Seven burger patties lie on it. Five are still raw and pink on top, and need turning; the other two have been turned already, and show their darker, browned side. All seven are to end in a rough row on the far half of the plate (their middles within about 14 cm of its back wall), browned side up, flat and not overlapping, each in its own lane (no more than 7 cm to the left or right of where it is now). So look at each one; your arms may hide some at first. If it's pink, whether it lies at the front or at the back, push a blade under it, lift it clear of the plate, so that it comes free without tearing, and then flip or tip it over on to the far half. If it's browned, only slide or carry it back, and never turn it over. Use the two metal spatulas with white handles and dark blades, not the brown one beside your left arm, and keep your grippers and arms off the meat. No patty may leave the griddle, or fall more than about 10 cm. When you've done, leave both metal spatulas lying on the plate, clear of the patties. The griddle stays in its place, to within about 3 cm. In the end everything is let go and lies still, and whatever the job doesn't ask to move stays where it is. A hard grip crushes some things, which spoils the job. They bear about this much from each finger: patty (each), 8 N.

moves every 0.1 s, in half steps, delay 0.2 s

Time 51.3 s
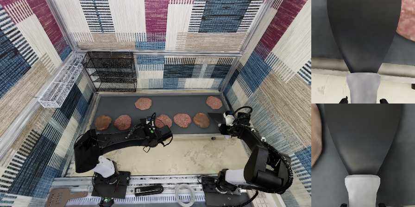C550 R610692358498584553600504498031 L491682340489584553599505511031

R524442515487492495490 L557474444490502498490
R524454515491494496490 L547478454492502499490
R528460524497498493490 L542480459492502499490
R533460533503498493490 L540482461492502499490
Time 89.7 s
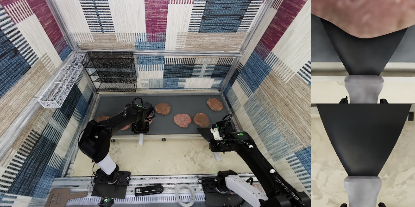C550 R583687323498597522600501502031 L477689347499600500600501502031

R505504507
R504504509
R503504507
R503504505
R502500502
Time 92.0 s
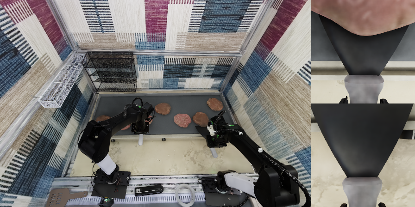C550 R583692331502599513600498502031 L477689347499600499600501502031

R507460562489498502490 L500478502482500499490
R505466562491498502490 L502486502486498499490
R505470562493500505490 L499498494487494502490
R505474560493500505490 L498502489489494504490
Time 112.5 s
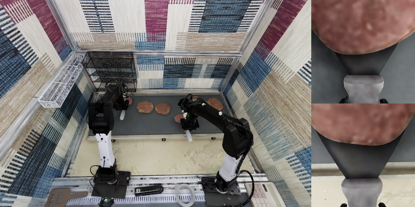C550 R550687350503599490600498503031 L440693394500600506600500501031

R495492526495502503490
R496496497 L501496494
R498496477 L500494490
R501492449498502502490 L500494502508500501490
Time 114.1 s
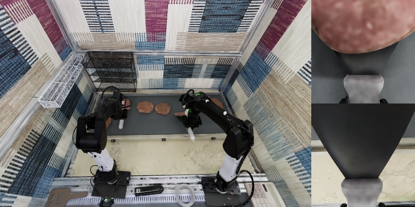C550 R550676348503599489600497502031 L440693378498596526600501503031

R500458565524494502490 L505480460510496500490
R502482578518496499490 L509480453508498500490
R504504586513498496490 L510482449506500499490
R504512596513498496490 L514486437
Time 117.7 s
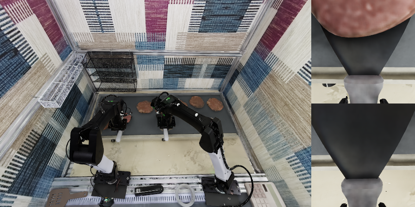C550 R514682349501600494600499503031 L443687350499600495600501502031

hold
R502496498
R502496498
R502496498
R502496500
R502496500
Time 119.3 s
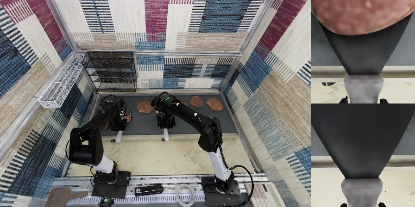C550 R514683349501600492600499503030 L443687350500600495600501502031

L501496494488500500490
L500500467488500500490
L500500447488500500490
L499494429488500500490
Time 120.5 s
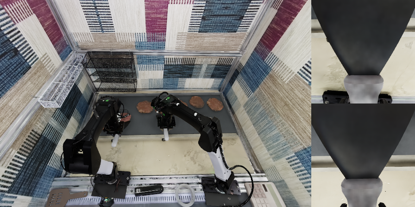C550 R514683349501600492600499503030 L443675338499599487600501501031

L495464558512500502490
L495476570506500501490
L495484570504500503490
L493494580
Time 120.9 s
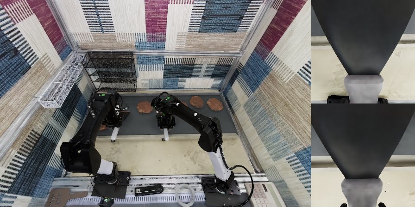C550 R514683349501600492600499503030 L443665345500600498600500500031

L494502584
L492506596
L492510574
L493514572500500502490
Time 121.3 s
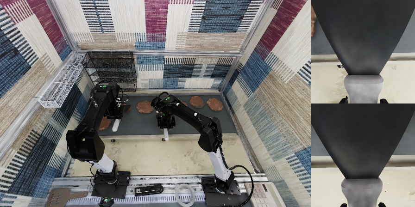C550 R514683349501600492600499503030 L443662358501600500600499500031

L492512574504500501490
L493512592508500501490
L494516576
L486520550506504501490
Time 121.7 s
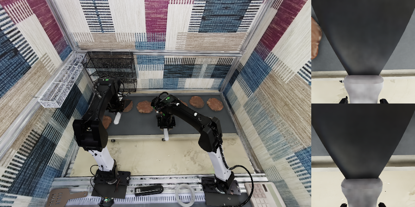C550 R514683349501600492600499503030 L443663369501600501600499500031

L479520523506508501490
R497514506 L466520487504508503490
R494526511501500504490 L457524457502508502490
R491534515 L458516443502508502490
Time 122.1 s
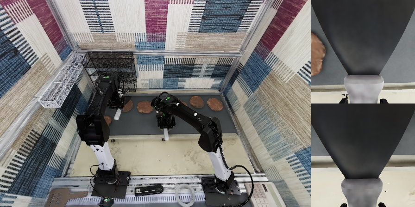C550 R514683349501600492600499503030 L441665375501600504600500498031

R496536509497500504490 L457508439504508503490
R503532505496500499490 L458510441506508503490
R510530500 L457518435502508502490
R509524498496498497490 L468516455500506502490
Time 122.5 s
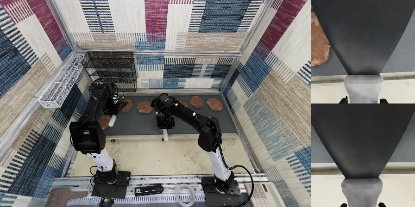C550 R513686350501600492600500502030 L434667365500600503600500496031

R507518503 L467516457500508500490
R508512510500496498490 L465520451500508500490
R508512514500494498490 L461524436498508500490
R507514526502494498490 L458520431498512500490
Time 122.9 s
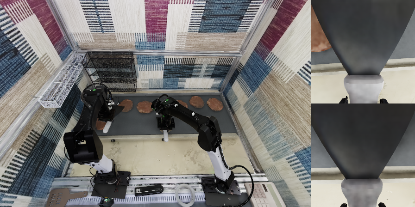C550 R514689350502599490600498502031 L429668355500600503600500494031

R507518538504494499490 L460518433500516500490
R507520548507496497490 L460522433498518500490
R503524558508498500490 L462524432498518500490
R500526567512502500490 L460524433498516498490
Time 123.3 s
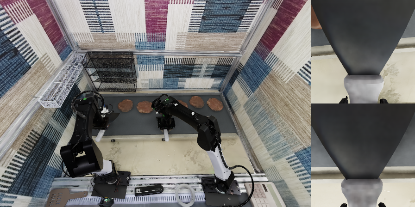C550 R515689350503599489600498504031 L421670343499600502600501492031

R497526573516504501490 L460526431500514498490
R499518559516502501490 L470520452500514498490
R498510542512504502490 L470520454500502498490
R501504527506506501490 L460520454502492498490
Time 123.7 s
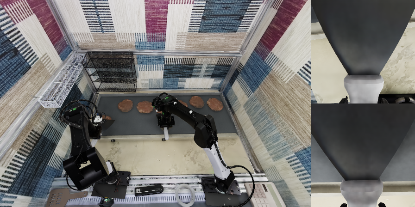C550 R515692355503599488600497504031 L414673330499600502600501490031

R501500518502508502490 L455524449502482498490
R500482490502506500490 L460528464504486503490
R498466465500506500490 L466532485505494505490
R500468465 L478526500506498503490
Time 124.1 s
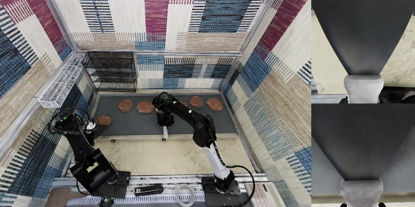C550 R514693358502599490600499502031 L408674321498600503600502498031

R509456453 L481530505
R512446447500502498490 L487532506
R513440443 L491538504
R509440451 L493534505502498498490
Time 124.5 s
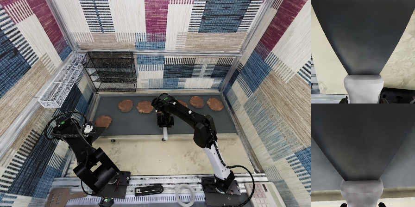C550 R515693355503599489600497499031 L405678319496600504600504500031

R509452465 L493524507
R507458473504500503490 L497522504
R504464478504498503490 L502524500501498496490
R502464478 L507526497499498494490
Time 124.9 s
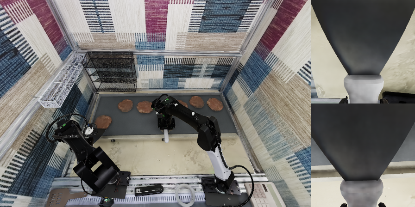C550 R515688349503599489600496500030 L404681319496600504600504501031

R502460476506496503490 L507524497497498493490
R502458476505496505490 L507524495497498493490
R502456476505496505490 L509524496498498491490
R502458480505496505490 L509522496498498491490
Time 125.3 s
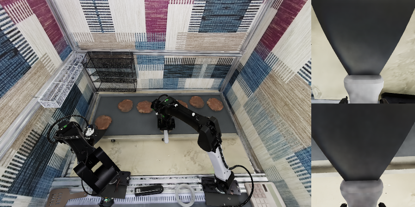C550 R515687348504599489600496501030 L405683318497600503600503501031

R503466484504498503490 L504518499497498493490
R505470487 L504514501
R506472489 L502514500
R504472491 L502514500
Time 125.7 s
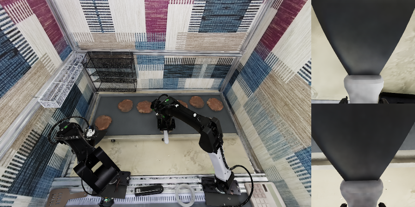C550 R514685346503599490600497502030 L406685317498600502600502501031

R504472491505498505490 L502514500
R504474491505498505490 L502512500
R503480493 L502508502
R500492498 L502504502
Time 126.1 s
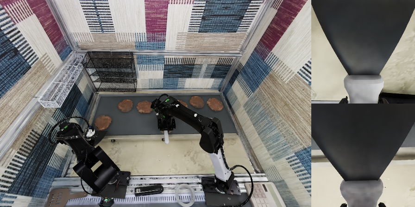C550 R515683345502599490600498502030 L406686317500600502600500501031

R500506500
R500512502
R500510502
R498510502
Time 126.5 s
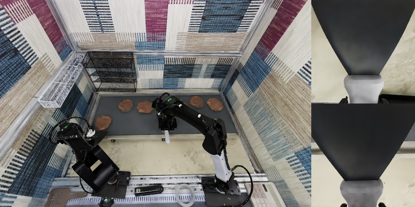C550 R515680345500600492600500502030 L406686317500600502600499501031

R499510504
R497508504
R497508504
R497506504
R500506502
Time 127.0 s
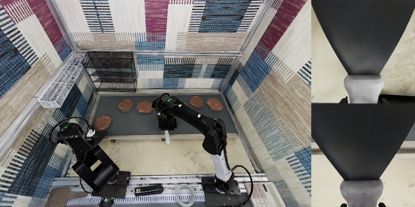C550 R515680345501600492600499502030 L406686317501600502600499501031

R500506502
R500506502
R500506502
hold
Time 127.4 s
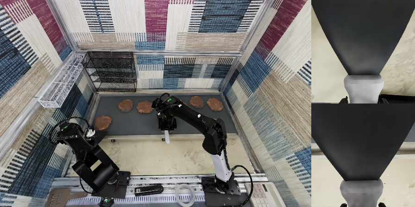C550 R515680345500600492600500502030 L406686317501600502600499502031

hold
hold
hold
hold
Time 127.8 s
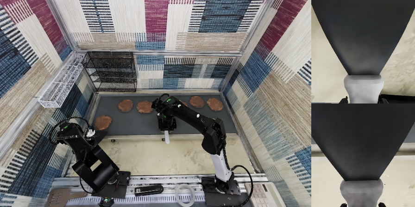C550 R515681345501600491600499502030 L406686317501600502600499502031

R514498511500484500490
R527498521500468500490
R535498529500464500490
R540498534500468498490
R540500534500474498490
R537500531500476498490
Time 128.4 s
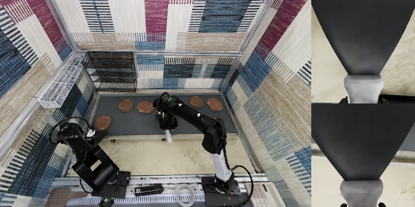C550 R518681347501600492599500514030 L406686317501600502600499502031

R531500528498478498490 L501516504503494505490
R529502528500480498490 L502532509505488507490
R527502528500482498490 L507534505503488505490
R526502525500484500490 L505524505501494504490
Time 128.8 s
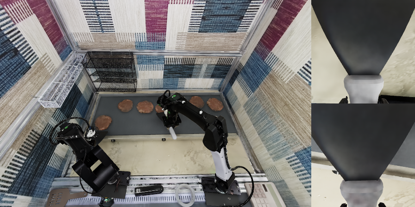C550 R523682352502600492597500525030 L407688317501600502600499503031

R523504527500488500490 L495506515501500504490
R520504526500490500490 L489502526500506502490
R513504527500492500490 L477494547498512502490
R512506525 L466484571500516502490
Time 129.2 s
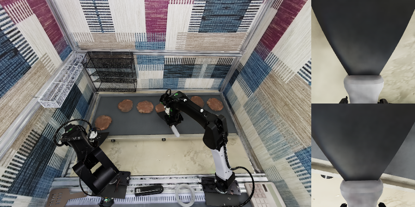C550 R527683356503600492595499531030 L409692317501600501600499506031

R503506527504496503490 L467476579496502501490
R498508530507498503490 L474470572490484500490
R494514531509500506490 L488458573489482504490
R492522531509500506490 L501454571487486506490
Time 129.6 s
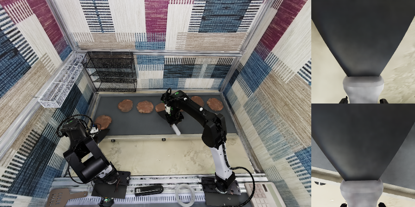C550 R528685359503600492594499534030 L406692325505600494600496502031

R493526527507502505490 L510454565489492506490
R506538509500502500490 L508460567491494506490
R516548493493500495490 L501466569491496506490
R521546486489500492490 L498472565493498505490
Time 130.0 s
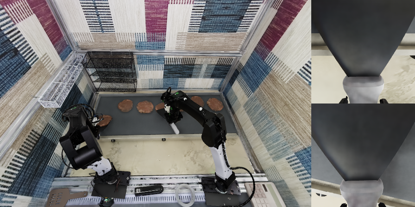C550 R526687363501600497594501534030 L407687338504599490600496505031

R517530495491500494490 L497478569493498505490
R513518505493500495490 L497478571491498504490
R513514507494500497490 L497480558491498504490
R511514516494500497490 L496482562493498503490
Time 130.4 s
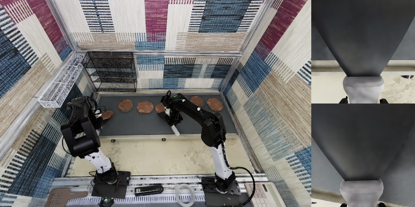C550 R528692361503600493594499534030 L408684351504599487600497504031

R510514524 L496482562491500502490
R507514526 L496482556493500503490
R502512531500502498490 L498484565495502505490
R499508536502502500490 L498482563495502505490
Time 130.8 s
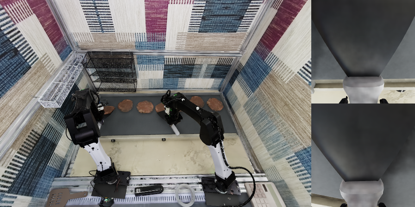C550 R528693364504600492594499535030 L408684363504599485600497504031

R500506531 L497482548495502505490
R498506534506502503490 L492486545499502506490
R495504536509504504490 L489486535499502506490
R499496526513504505490 L486482522499504508490
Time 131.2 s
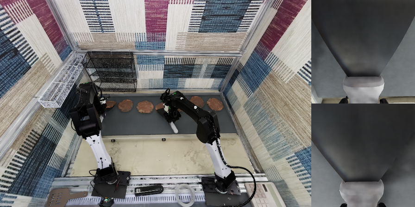C550 R526695369503600494594499534030 L408684375503599485600497502031

R501490518513504505490 L487484506500504508490
R508476500511502504490 L491486462495504507490
R512454488511500504490 L492486433493504507490
R516440481511498504490 L498482412493506505490
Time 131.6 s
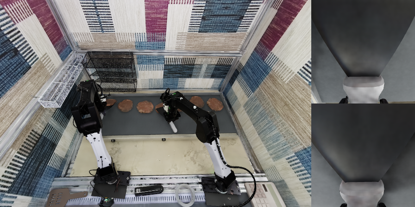C550 R526697372502600497594499534031 L407684378502599485600498502031

R514434482511496504490 L495466416501508504490
R508436489513496507490 L490462433505508505490
R505446493511496506490 L490462447507506505490
R504458491507498503490 L490466457507504505490
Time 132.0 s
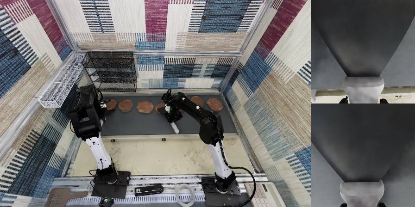C550 R528694369502600499594499534030 L409685366504598479600496501031

R503466493507498503490 L491470462507502507490
R503468493506498503490 L490470468505500507490
R501466492507498503490 L491472472505500507490
R499462494507498505490 L491474474505500507490
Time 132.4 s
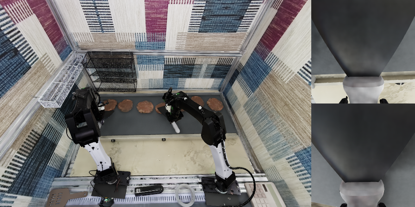C550 R529692368502600500594499535030 L409682359504598481600497501031

R501462492507498505490 L493476472503500505490
R499462494507498505490 L493474474503500505490
R500462492507498505490 L491474474503502507490
R499464494507500505490 L492478476501502506490
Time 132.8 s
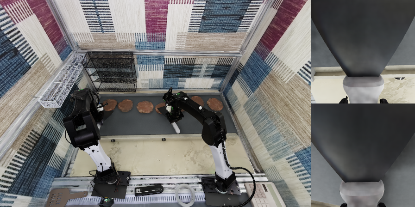C550 R529691368502600500593498536030 L409680357503599483600497502031

R499466494507500505490 L493480480
R499466496507500505490 L493482484
R499468496507500503490 L492484486
R497468495507500505490 L492484486
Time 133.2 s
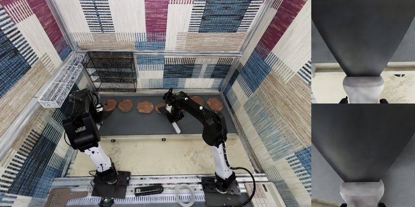C550 R530691367502600500593498536030 L409679355503599484600498502031

R498470498507500503490 L492484486
R498480500 L494486487
R500494502 L496488489
R500506502 L500494492
